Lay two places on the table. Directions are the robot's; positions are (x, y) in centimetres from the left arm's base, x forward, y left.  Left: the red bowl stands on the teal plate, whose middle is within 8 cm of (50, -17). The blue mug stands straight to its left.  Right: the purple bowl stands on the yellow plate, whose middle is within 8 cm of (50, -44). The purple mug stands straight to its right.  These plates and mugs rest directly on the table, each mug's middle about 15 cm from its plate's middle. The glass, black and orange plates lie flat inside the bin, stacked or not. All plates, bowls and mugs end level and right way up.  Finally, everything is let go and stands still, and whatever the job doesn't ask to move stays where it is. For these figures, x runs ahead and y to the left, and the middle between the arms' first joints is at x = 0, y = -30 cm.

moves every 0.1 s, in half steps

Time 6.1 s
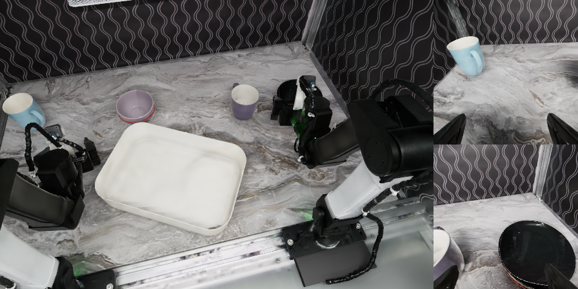C556 R551655400495528596600508503093 L392660360460528587592510538094

R485478501496500501460 L504464493506500499460
R473456502491500502460 L508430485510500500460
R464448506481502502460 L509408478510500500460
R464450512475506502478 L511414472504498499478
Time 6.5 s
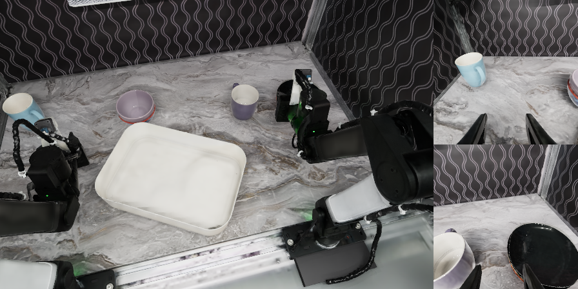C556 R546649400492531595599508506039 L393647358461520590592507538040

R471488508459508499487 L504462476490496498487
R478520499446510495500 L497494487482496496500
R481536493440510494500 L489510502480496497500
R481536492442510493500 L486506509482496496500
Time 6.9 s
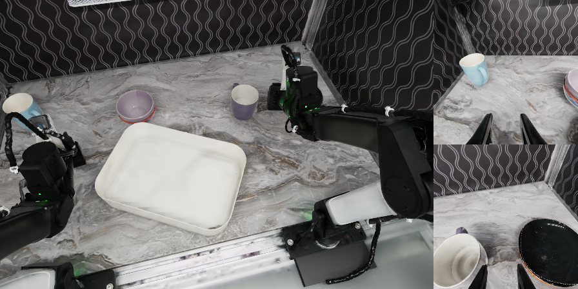C556 R540648401492550586600508504032 L394645356461526588592509538033

R482530490444510493500 L470500532481496493500
R480524487446510493500 L453500553478496489500
R491512486462508495500 L460502546482498490500
R493502488468508495500 L464508547480500487500
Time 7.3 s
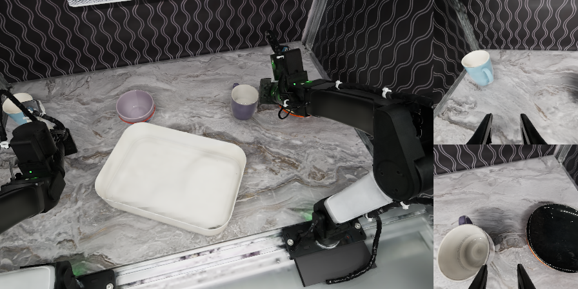C556 R535651401494568573600507501032 L387646362458536583591509541033

R493502486468508495500 L464506549479500485500
R487494495470508495500 L453498559479498483500
R486490497476506496500 L448494564477498482500
R491494494478506497500 L448500562474498480500
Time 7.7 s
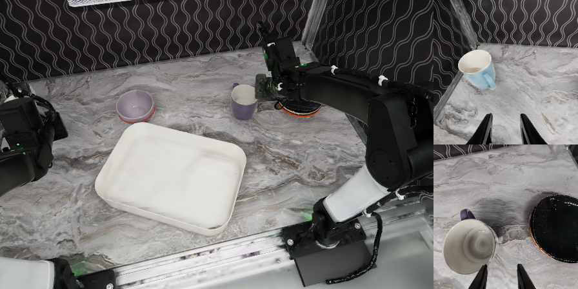C556 R533650400496577563600505499032 L379645371460548578590507542033

R494498492480506497500 L454506557472498479500
R493498494484506498500 L452508555472496479500
R492496498488504499500 L453510553470496479500
R494494499490504500500 L452510548472496479500
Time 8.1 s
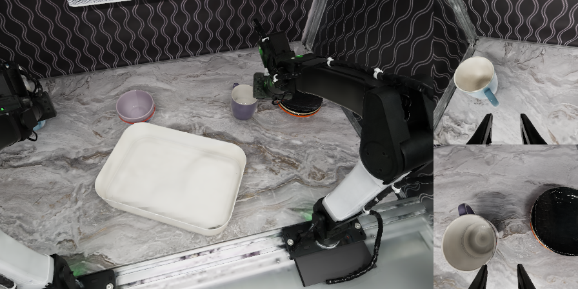C556 R532651399498582557600504497032 L370645382462560570590505544033

R493496503490502500500 L455512543474496481500
R491496504492502500500 L464516533477498482500
R490496506492502500500 L471518528479498485500
R493496504494502501500 L475516521482498488500
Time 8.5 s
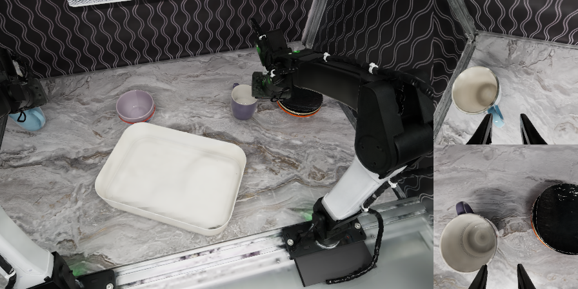C556 R532653400499584554600503497032 L364647389465569563589504545033

R493492504 L482512514488498491500
R493496504494502501500 L485512511492498492500
R492498508492502500500 L488510509493498494500
R493500511492502500500 L485508513495498495500
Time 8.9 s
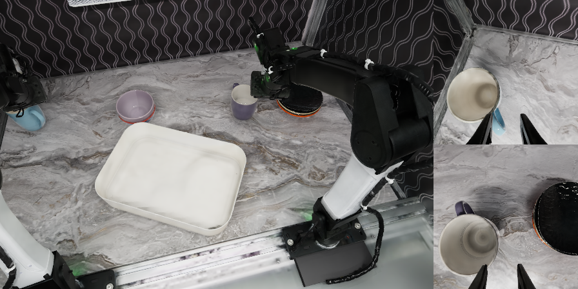C556 R531654400499586551600503496032 L362649391467573559589503545033

R494502507492502500500 L485508513497498495500
R497502505492502500500 L485506513
R498500508494502501500 L485504513499498496500
R498498508494502501500 L487502511
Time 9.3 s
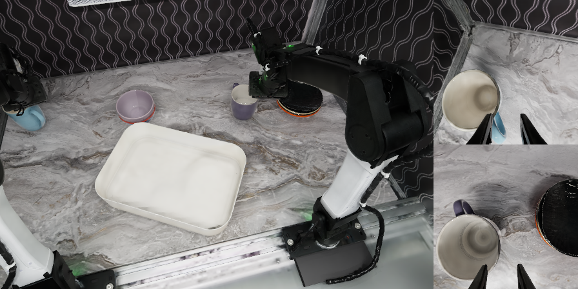C556 R530655401499588548600502497032 L361652393468575558589503545033

R499496506 L488498507
R497492503 L491496504
R500490502 L491494504
R499490504 L491494504
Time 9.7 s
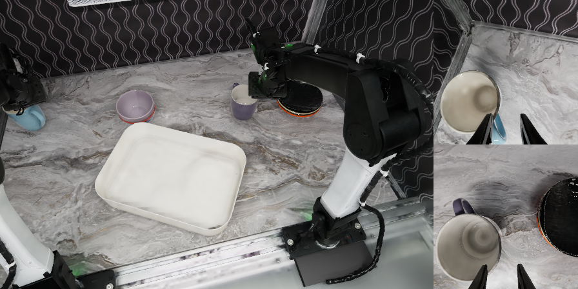C556 R530656401499588547600502497032 L361652393468575558589503545033

R499490504 L491494504
R499490504 L493494503
L498496501
hold
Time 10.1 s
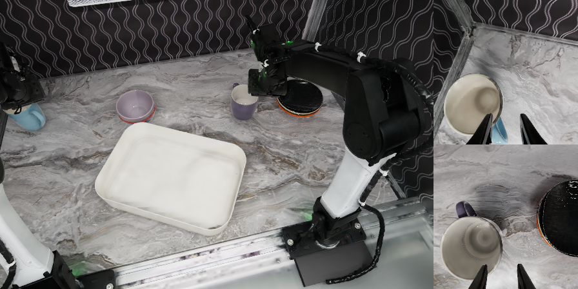C556 R529654401499588547600503496032 L360651394468575558589502546033

hold
hold
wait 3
R500510508 L490516506
R499520514 L481528510
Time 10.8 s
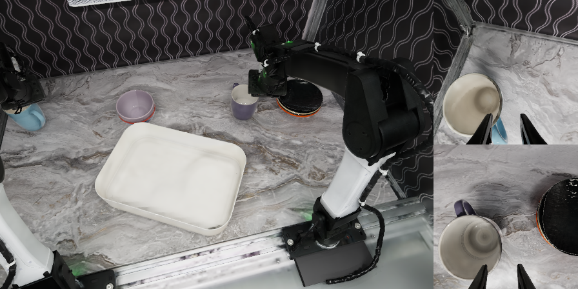C556 R530655401500589546600502496032 L360652394469576557589502546033

R498526518 L474538512
R498524518 L474532512
R501514515 L480512514
R501512515505500503500 L488500516505502505500
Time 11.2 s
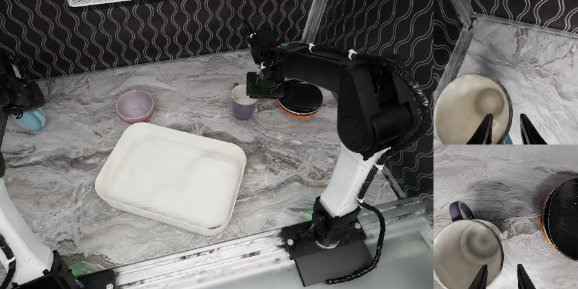C556 R529658403500589545600502496032 L356658394469577556588501548033

R503516515 L494498517503502505500
R503522513 L494502515
R502528511 L495504513
R502528509 L495504513
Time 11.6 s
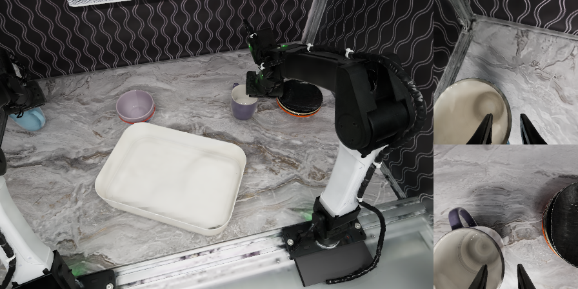C556 R529660405499589547600503495032 L356659396469577556588501548033

R503528507 L495504513
R503524505 L495504511
R504520501 L498502508
R504516499 L499502506
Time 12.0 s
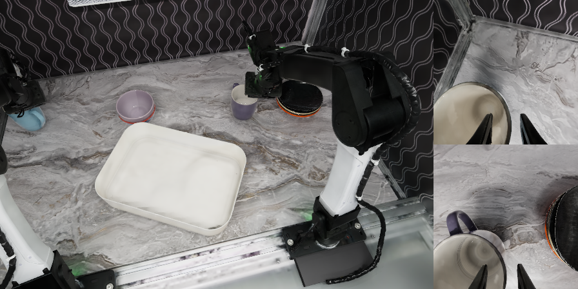C556 R528661406499588547600504495032 L355660397468576556588501548033

R507516497 L499502504
R507516496 L499502506
R507516496 L499500504
R505514495
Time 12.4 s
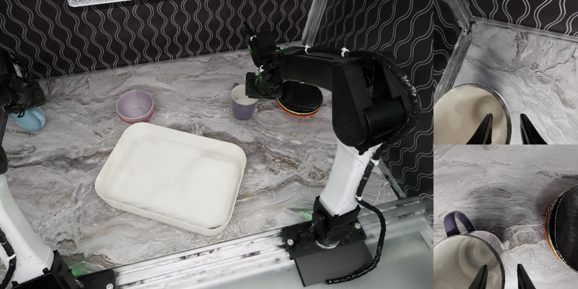C556 R529662406499588547600504495032 L355660397468576557588502547033

R503510497
R500506498
hold
hold
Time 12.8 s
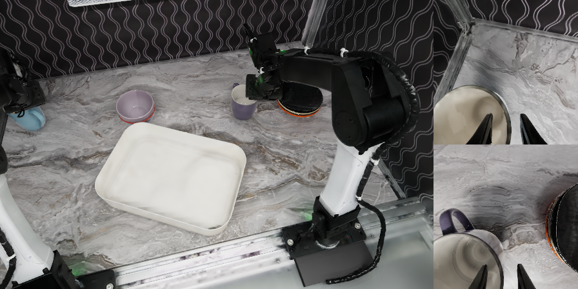C556 R529663406499588547600504496032 L355660398468576557588502547033

hold
hold
R500500498500500500468 L502502499500500500467
R500500498500500500468 L502502499500500500467
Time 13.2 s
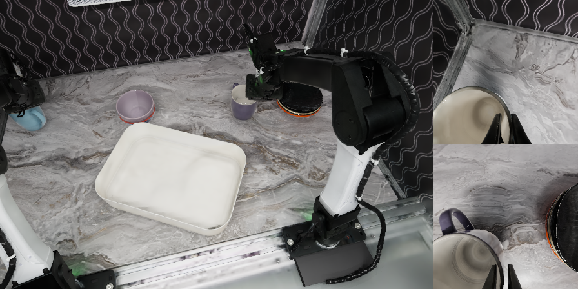C556 R529663406499588547600504496009 L355659398468575558588502547011

R500498500500500500488 L502502499500500500487
R500498498500500500495 L501504496499500498493
R500498498500500500495 L503504497499500498493
R500498498500500500495 L503504497499500498493
L501504496
L501504496
L501504496
L501504496
L501504496
L501504496
L501504496
L501504496
L501504496
L501504496
L501504496
L501504496
L501504496
R500476500502502500495 L503474497500502500493
R500452500 L503446497502502500493
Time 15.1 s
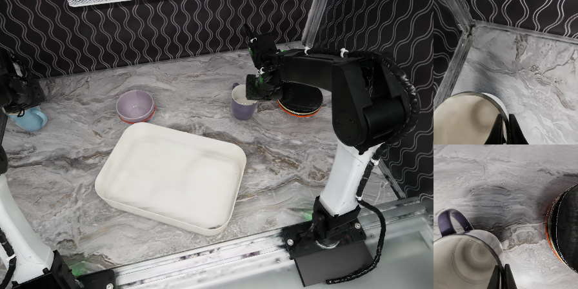C556 R529663406499589546600503496006 L355659398468575558589502546008

R503446503502506500495 L509438496502506500493
R502440509502510500495 L513432499502508500493
R501438523508512502495 L521422505507510504493
R499438533512512503495 L530412511511512507493
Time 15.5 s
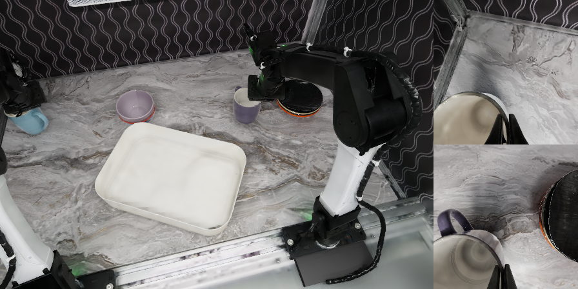C556 R531662402502592540600500494006 L357660395473579554590500544008

R497442540515510506495 L554406517516520510493
R498448543517510506495 L571396521520528513493
R500454543517510506495 L582392527525532514493
R514456563518518504495 L586396535525536514493
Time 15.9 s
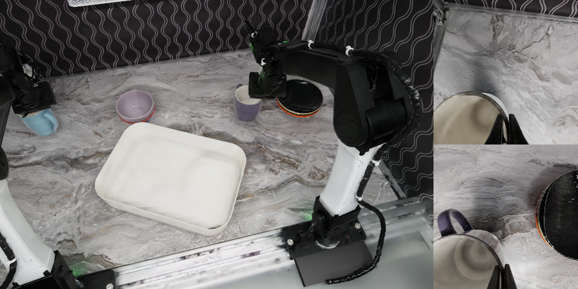C556 R532660403503592540600500492006 L369658394481582555594499534008

R526456580518526504495 L582406538527536515493
R532458592518530504495 L571414537525534514493
R528462581516528504495 L572422535525534514493
R520466562514522503495 L575420540528536513493
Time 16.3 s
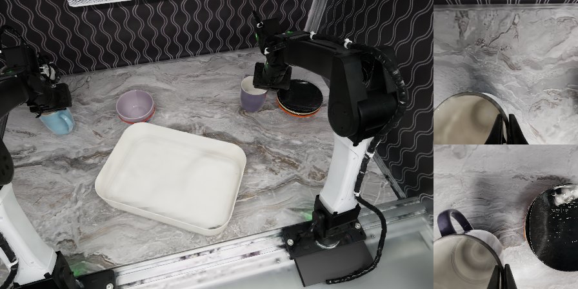C556 R537659411507591541598501481006 L382659394491583556598498518009

R511468550514516503495 L577418541530534513493
R504470544514512503495 L572428542528530511493
R504470544516512502495 L560438541527526508493
R502470544516510502495 L538440538527518508493
